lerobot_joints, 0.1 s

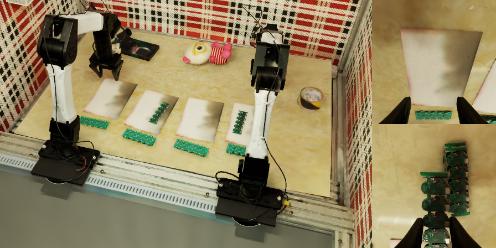R joints 3 125 102 -51 1 -3, 487 -275 62, 26 0 -97, 11 -99 2, 33. L joints -3 105 80 -65 0 -2, 333 290 90, -1 1 -100, 0 -100 -1, 58. Camera -705 -290 1068, 66 18 -73, 26 -97 0
{"right_j1.pos": 3.3, "right_j2.pos": 125.3, "right_j3.pos": 102.2, "right_j4.pos": -50.8, "right_j5.pos": 0.6, "right_j6.pos": -3.0, "right_grip.pos": 37, "left_j1.pos": -3.0, "left_j2.pos": 104.5, "left_j3.pos": 79.6, "left_j4.pos": -65.1, "left_j5.pos": -0.1, "left_j6.pos": -2.2, "left_grip.pos": 66}

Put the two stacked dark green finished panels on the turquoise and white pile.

{"right_j1.pos": -0.1, "right_j2.pos": 128.1, "right_j3.pos": 108.7, "right_j4.pos": -49.8, "right_j5.pos": -3.5, "right_j6.pos": -10.1, "right_grip.pos": 26, "left_j1.pos": -3.0, "left_j2.pos": 104.5, "left_j3.pos": 79.6, "left_j4.pos": -65.1, "left_j5.pos": -0.1, "left_j6.pos": -2.2, "left_grip.pos": 65}
